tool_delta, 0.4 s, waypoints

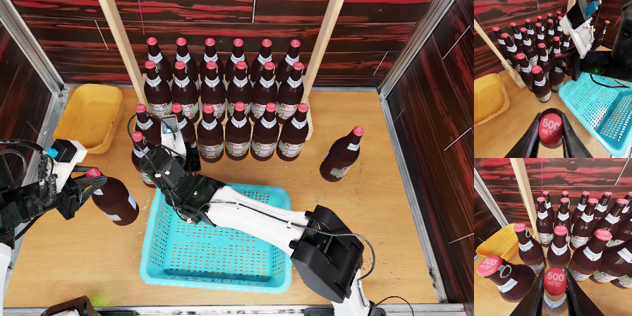R -129 649 404, -18 34 92, 98 1 19, 29. L -272 596 278, 58 51 63, 74 -2 -67, 29. Camera 867, 3 88 48, 100 -3 0

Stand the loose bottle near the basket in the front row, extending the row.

R496500501500499499528 L501498500501500501471
